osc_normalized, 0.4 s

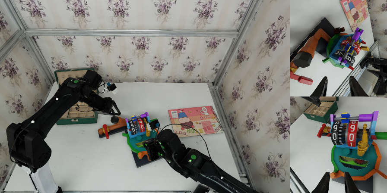R 211 -84 175, 57 56 -61, 52 -81 -26, 24. L 341 64 212, 1 -64 -77, -40 -70 59, 36. Camera -113 -62 867, 65 -1 -76, 0 -100 2

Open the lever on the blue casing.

[0.000, 0.000, 0.000, 0.000, 0.000, 0.000, 0.47, -0.086, 0.141, -0.099, 0.274, 0.062, 0.342, 0.19]
